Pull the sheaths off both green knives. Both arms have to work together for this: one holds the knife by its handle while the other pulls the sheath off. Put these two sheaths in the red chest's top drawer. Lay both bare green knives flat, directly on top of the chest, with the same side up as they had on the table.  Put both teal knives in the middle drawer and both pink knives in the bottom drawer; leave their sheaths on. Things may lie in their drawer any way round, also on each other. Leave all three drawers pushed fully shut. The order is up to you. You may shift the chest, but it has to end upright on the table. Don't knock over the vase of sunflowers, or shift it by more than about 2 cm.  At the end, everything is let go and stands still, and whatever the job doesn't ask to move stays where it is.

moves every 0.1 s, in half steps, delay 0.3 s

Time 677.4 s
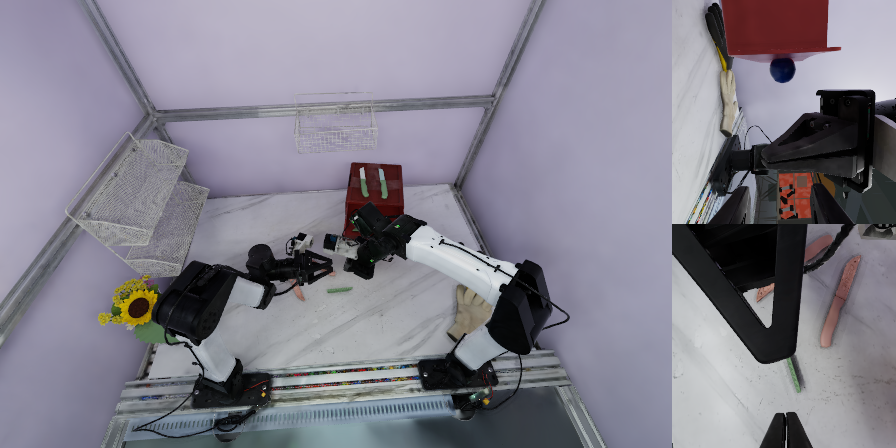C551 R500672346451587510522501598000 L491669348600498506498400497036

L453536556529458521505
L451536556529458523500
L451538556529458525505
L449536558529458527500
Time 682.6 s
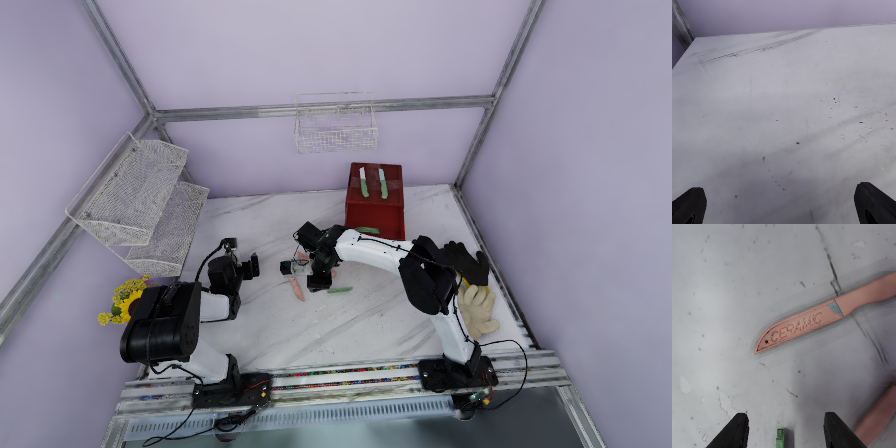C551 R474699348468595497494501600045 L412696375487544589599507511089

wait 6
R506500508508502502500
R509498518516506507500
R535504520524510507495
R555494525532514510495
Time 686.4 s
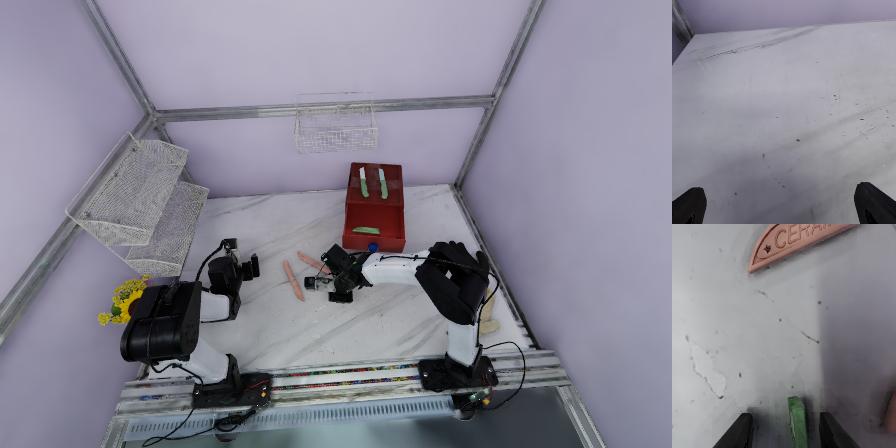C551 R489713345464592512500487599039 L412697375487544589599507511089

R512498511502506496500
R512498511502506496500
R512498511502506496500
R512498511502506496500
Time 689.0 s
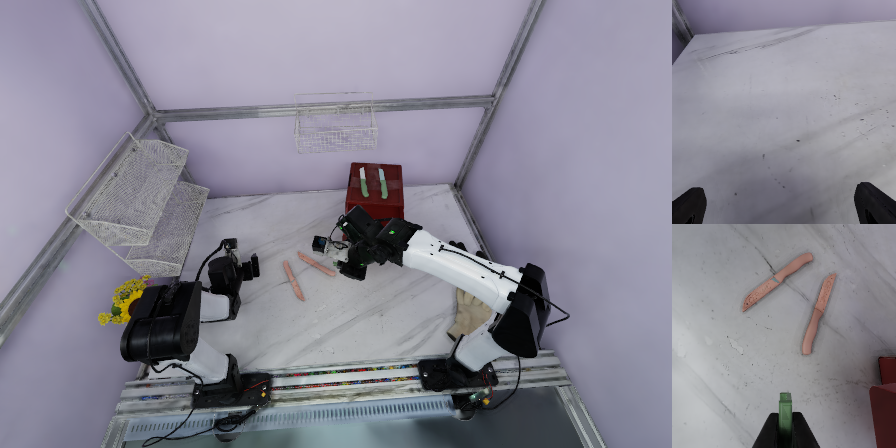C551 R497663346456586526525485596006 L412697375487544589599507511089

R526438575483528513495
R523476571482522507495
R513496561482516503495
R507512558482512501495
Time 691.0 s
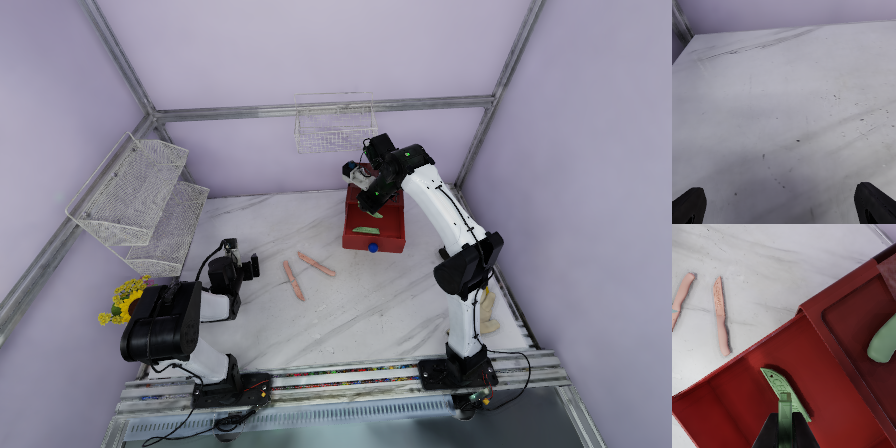C551 R514650385469591528565499576006 L412697375487544589599507511089

R482494505504494508495
R482496505504494508495
R482494505504494508495
R482494505504496508495
R486496503502496506495
R490498504
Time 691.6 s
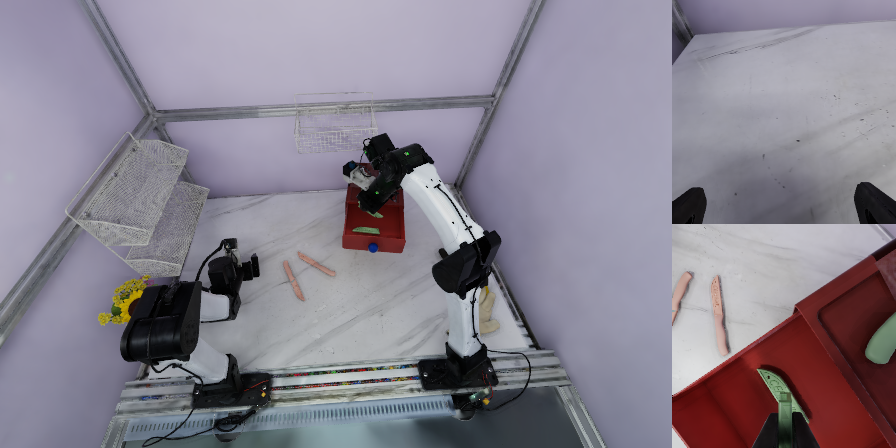C551 R514651386469591528566500575006 L412697375487544589599507511089

R494500502
hold
hold
hold
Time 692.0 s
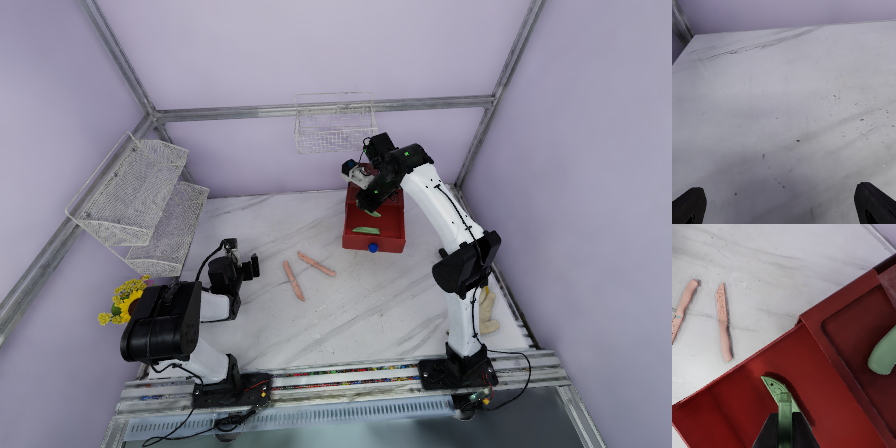C551 R512650386466590528565501576006 L412697375487544589599507511089

hold
hold
hold
hold
hold
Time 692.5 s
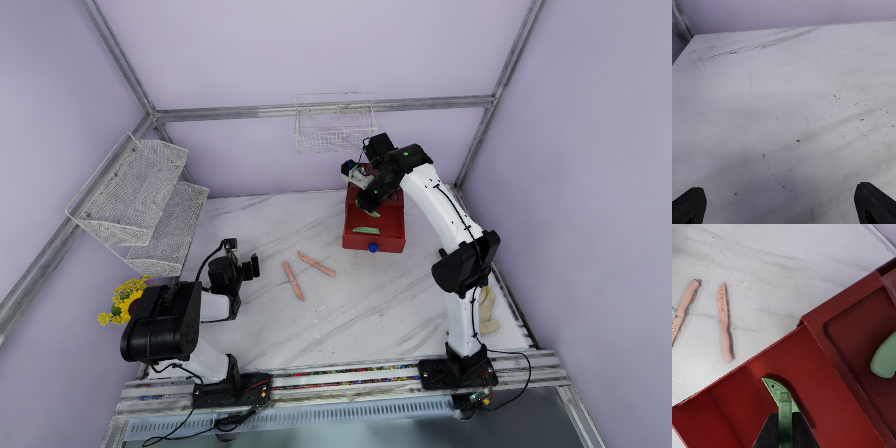C551 R512651387465590528564501577006 L412697375487544589599507511089

hold
hold
hold
R498502492502488502495
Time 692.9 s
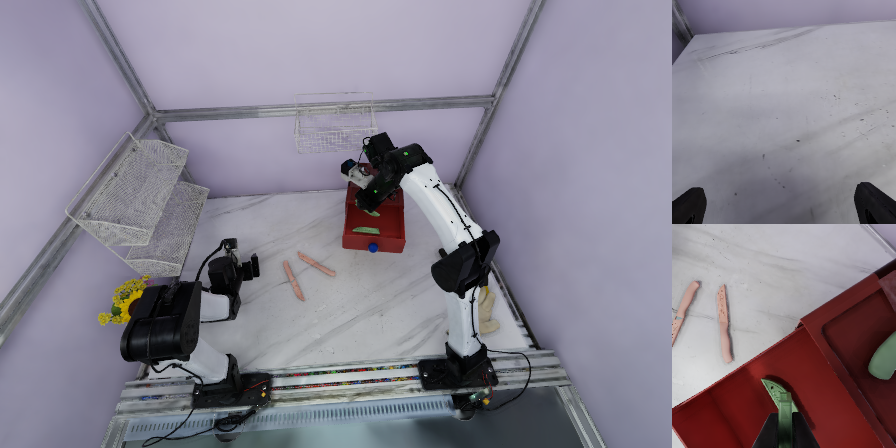C551 R512651387465589528564501577006 L412697375487544589599507511089

R495504484502476504495
R503514472502464502495
R514512463502456502495
R528518463504456496495
R532520467504458490495
R527536475505468482495
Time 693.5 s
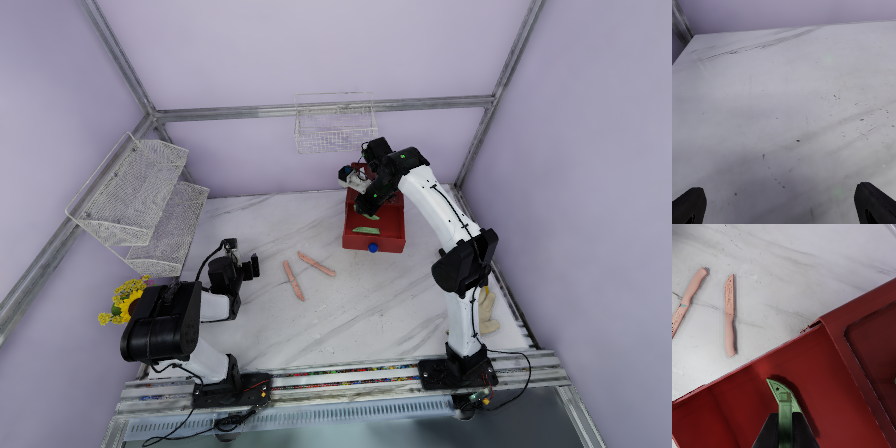C551 R511654386464590523557502582006 L412697375487544589599507511089

R523554483501476476495
R521550487501486478495
R512550491499490482495
R501558486495492486495
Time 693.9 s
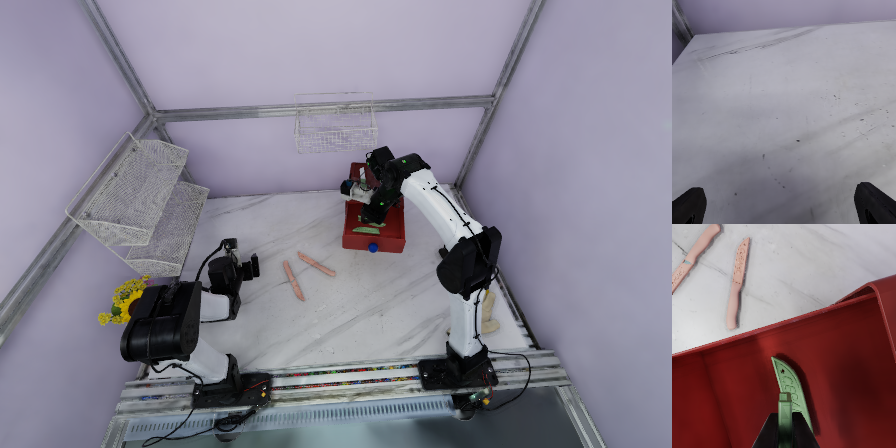C551 R515663381466593513540502592006 L412697375487544589599507511089

R499550484495494488495
R499540484494496490495
R502526490496498492531
R504520492496498494531
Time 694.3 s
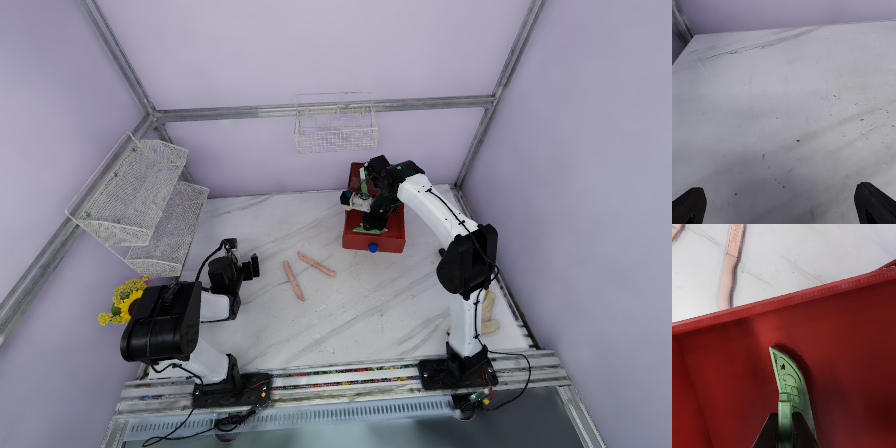C551 R517669381472595511536500593006 L412697375487544589599507511089

R504520490496498494522
R505520488496498494500
R505520488496498494500
R505516488496498494500
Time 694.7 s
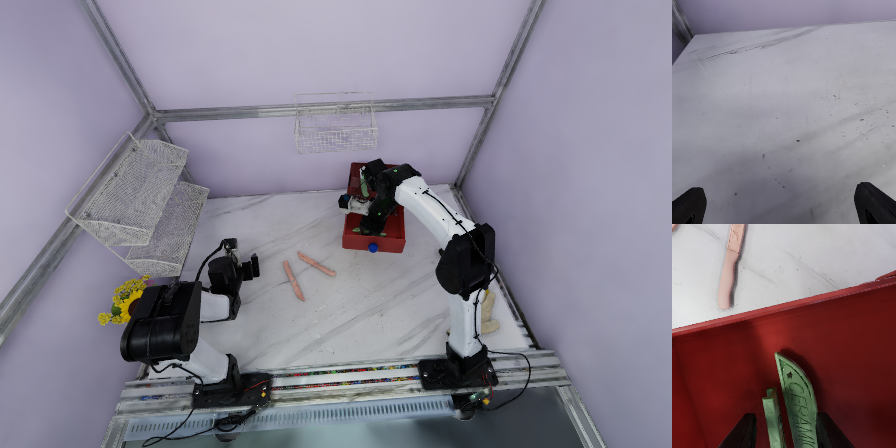C551 R516672380473596510534500594035 L412697375487544589599507511089

R499492484496500504500
R491470478495500516500
R493434480503508524500
R497400480508518532500
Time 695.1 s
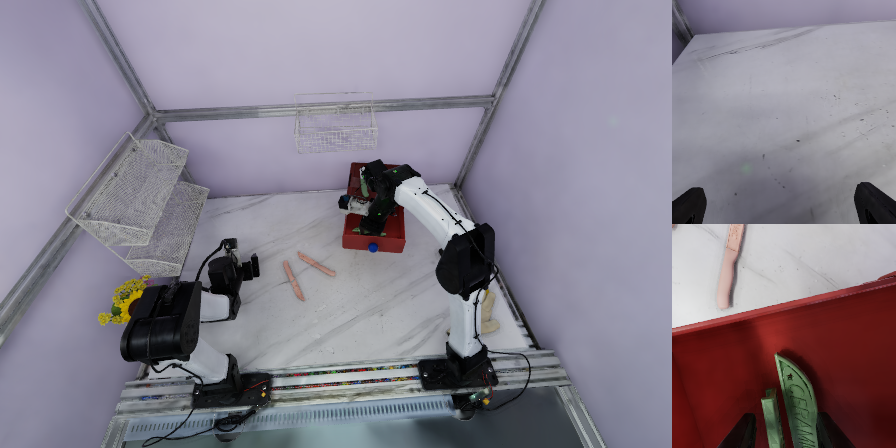C551 R516673380473596510534500594036 L412697375487544589599507511089

R503384474516532533500
R509378470523542531500
R512404463519548525505
R510426462515552519505
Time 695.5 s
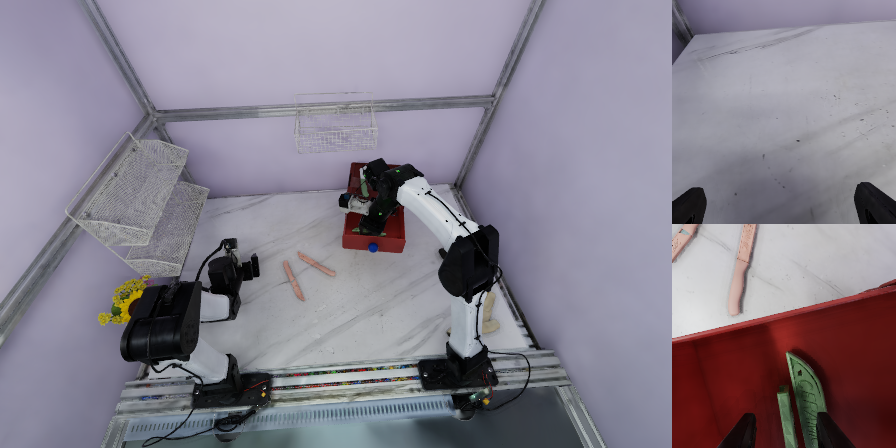C551 R515668378467594511536502593036 L412697375487544589599507511089

R508450462511556515505
R506460462509556512500
R508462466512558511500
R511458471515560513500
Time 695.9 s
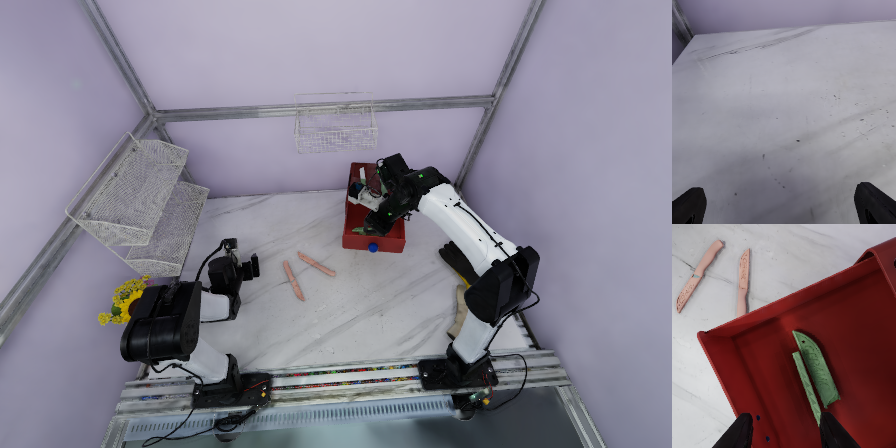C551 R518656371462589525555499584040 L412697375487544589599507511089

R513462477517562513500
R515468481519562513500
R517476489519562513506
R516484493519562513506
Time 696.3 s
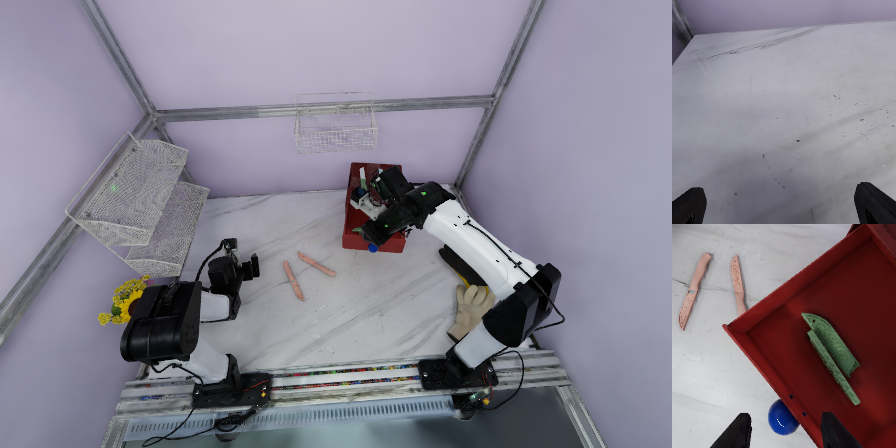C551 R517654363468588535572499569041 L412697375487544589599507511089

R518490497521562513505
R520492499521562513500
R520496503523562515500
R518500505525562517500
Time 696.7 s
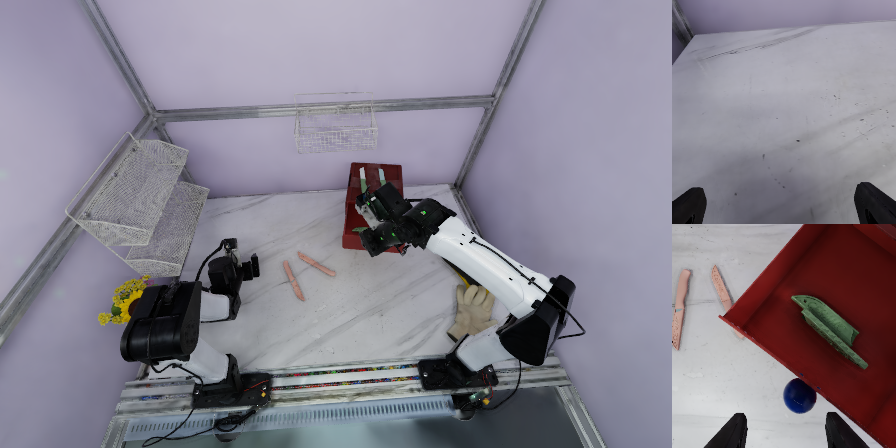C551 R518655359477586546587497550047 L412697375487544589599507511089

R511512517529558519500
R505520526531556522500
R503522552535546522500
R502520574539540520500
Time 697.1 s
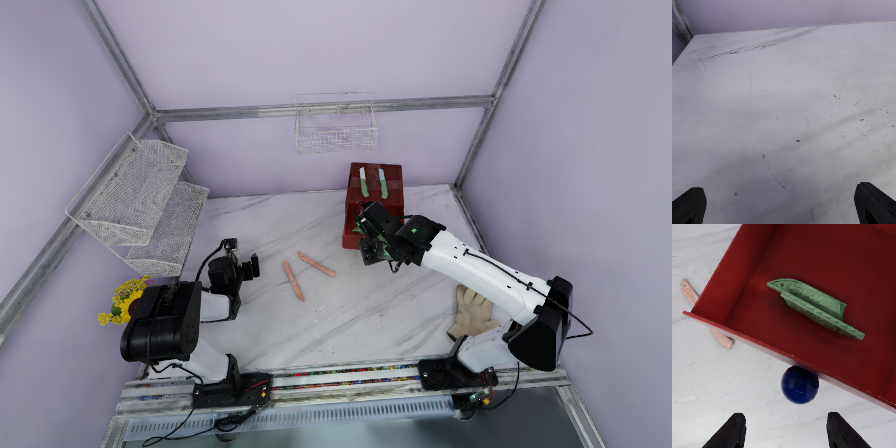C551 R519661356488583555596495528048 L412697375487544589599507511089

R501504566533528516500
R502492580533524514500
R511480595533522512500
R517478599534522510500
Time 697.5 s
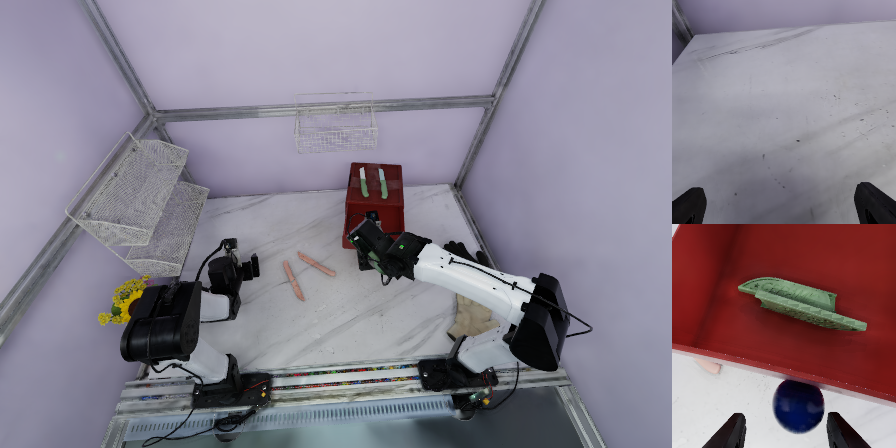C551 R519669360495577564599497511048 L412697375487544589599507511089

R519480603534518506500
R519480605532516502500
R517478599530514501500
R520482593524514499500
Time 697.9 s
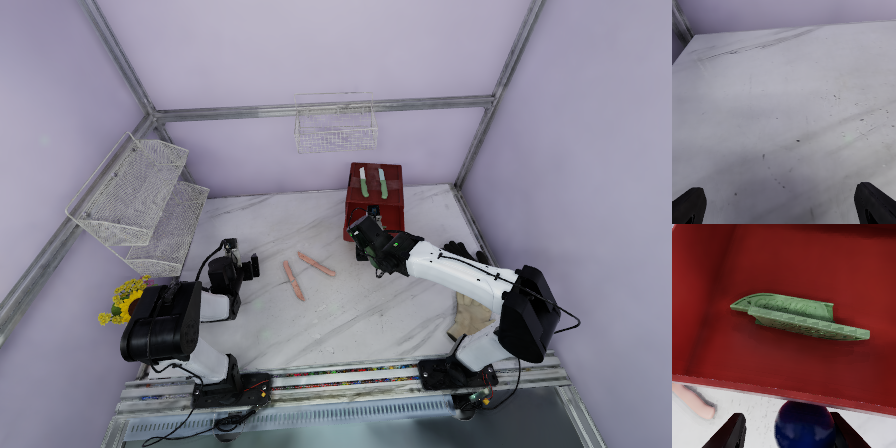C551 R520671371498570571600500503048 L412697375487544589599507511089

R522478587520512501500
R518468575520510503500
R513460563518508505500
R506458546518506505500
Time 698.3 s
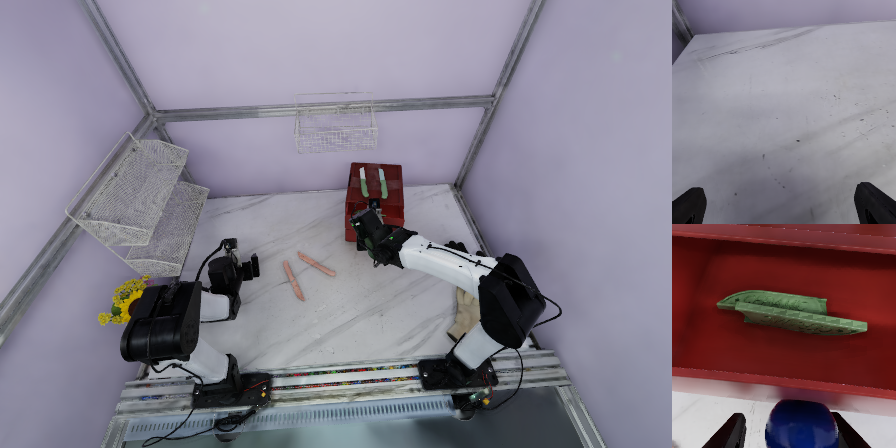C551 R522675382503566575600498498048 L412697375487544589599507511089

R502458538516506505500
R502462532514506507500
R503462528514506507500
R505464526514506507500
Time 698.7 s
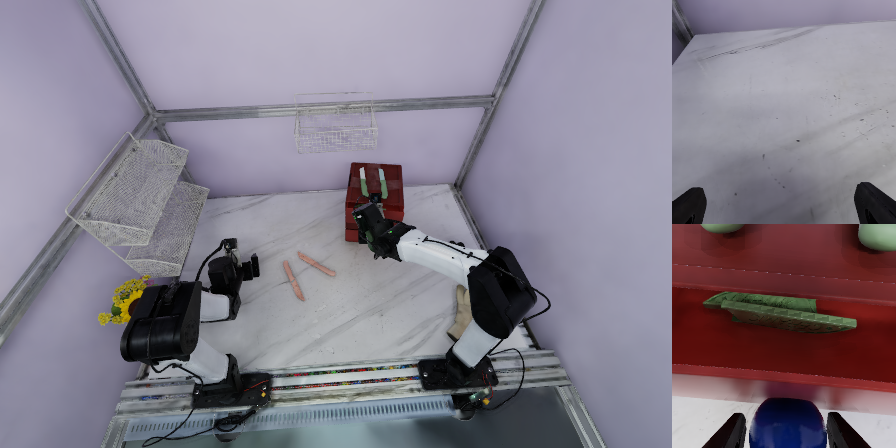C551 R524675388505564577600496496048 L412697375487544589599507511089

R503464524514506507500
R502468506520508507500
R501476486524510507500
R500510468524506505500
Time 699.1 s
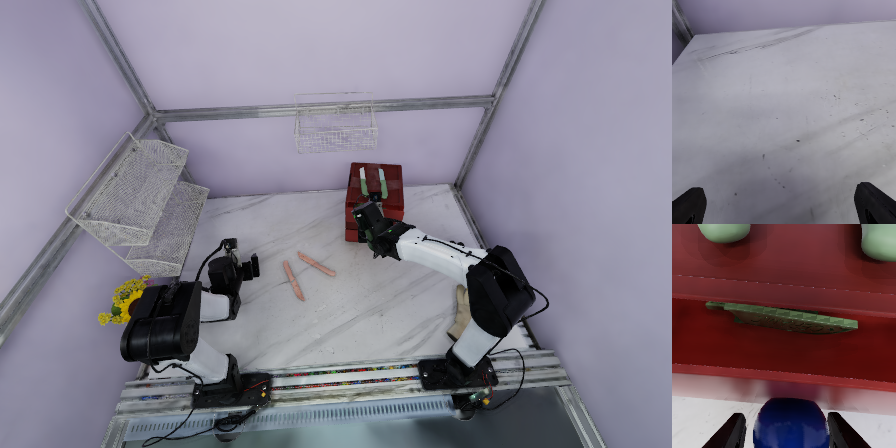C551 R524675389505564577600496496048 L412697375487544589599507511089

R498538452522502503500
R492548452524498505500
R492526466524500507500
R495524482526500509500
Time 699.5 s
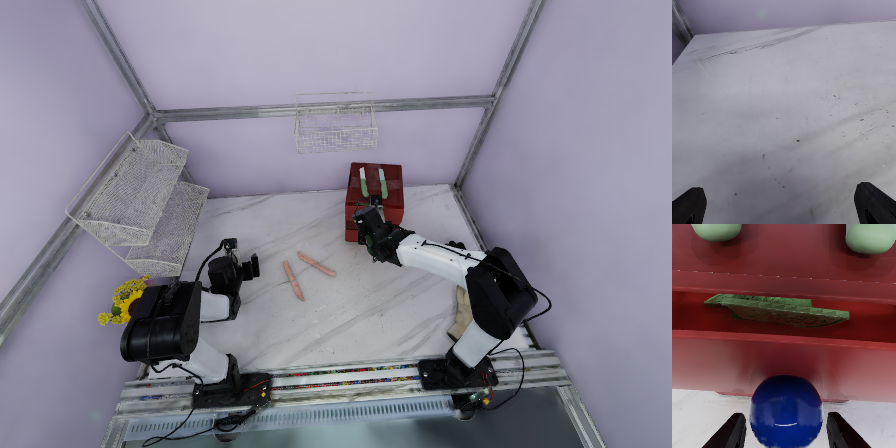C551 R524677388507558581600497494048 L412697375487544589599507511089

R496528492528500509500
R500546490526500505500
R498552490520498501500
R494542492520498503500
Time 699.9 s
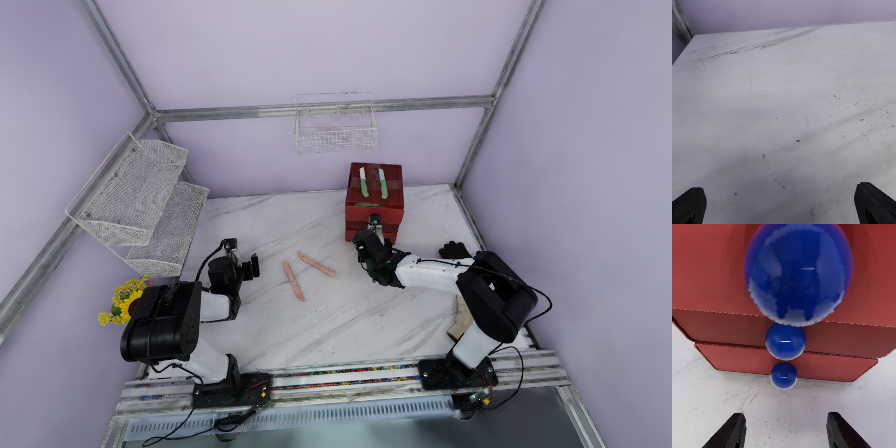C551 R524687382505553585600498496048 L412697375487544589599507511089

R492524496522498505500
R492516496520500505500
R494514496516500503500
R498512494514500503500
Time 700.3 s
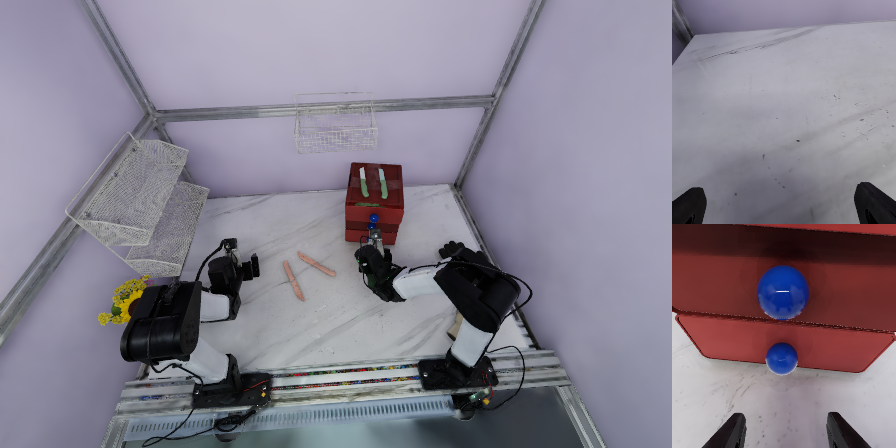C551 R525697381504547588600497497048 L412697375487544589599507511089

R500512492512500503500
R502516490510500500500
R501516488508500500500
R501516488508498500500
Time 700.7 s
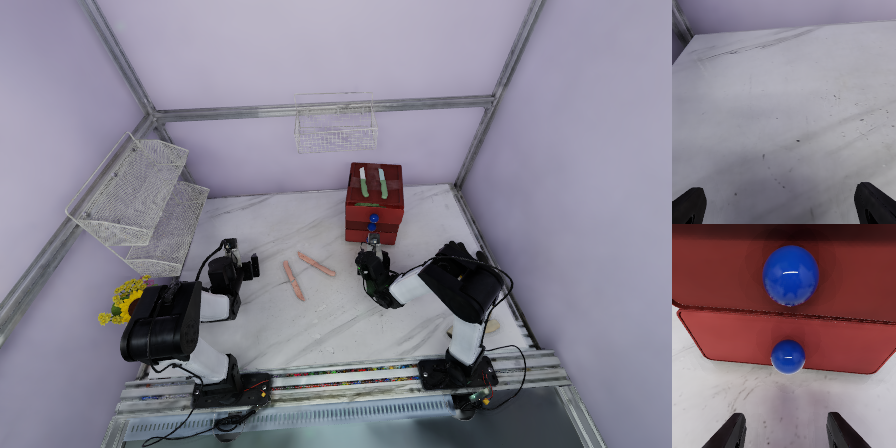C551 R524700381502541591600499498048 L412697375487544589599507511089

R501512488
R503508488
R501504488
R503502488
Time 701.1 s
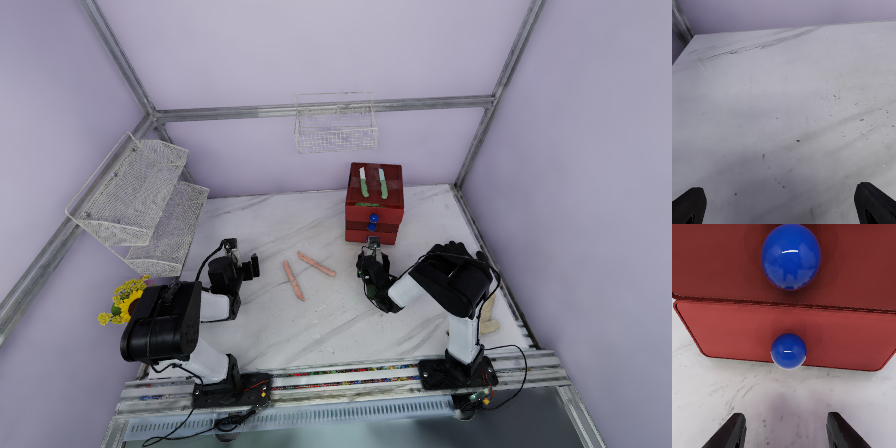C551 R524703381502538593600500498048 L412697375487544589599507511089

R503506486
R505508486
R505508488
R502504494
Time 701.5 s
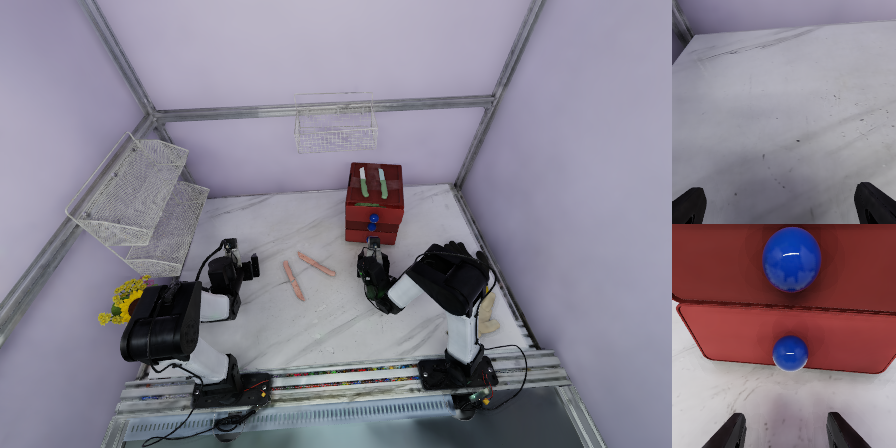C551 R523703381501536593600501499048 L412697375487544589599507511089

hold
hold
hold
hold
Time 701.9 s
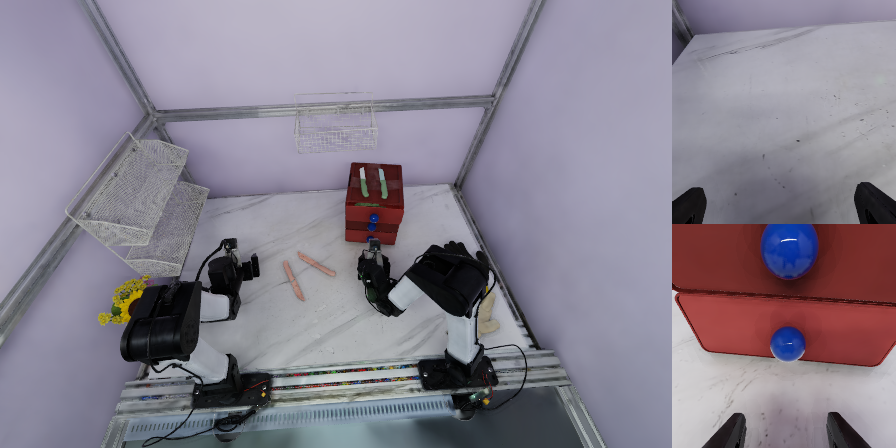C551 R524704380501536593600500499048 L412697375487544589599507511089

R500498508498502500500
R499494516
R499492520498504498500
R499488524
R499488524
R503490524500504500500
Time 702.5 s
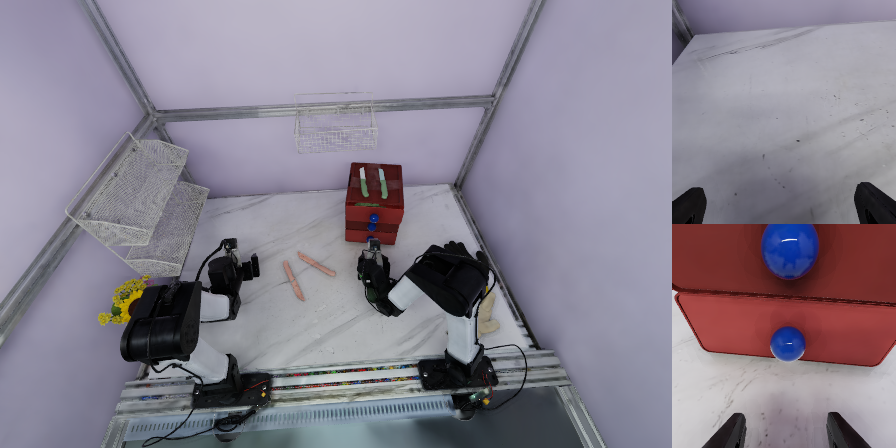C551 R524703380502536593600499499048 L412697375487544589599507511089

R505490526
R505488528
R503492524
R503496518
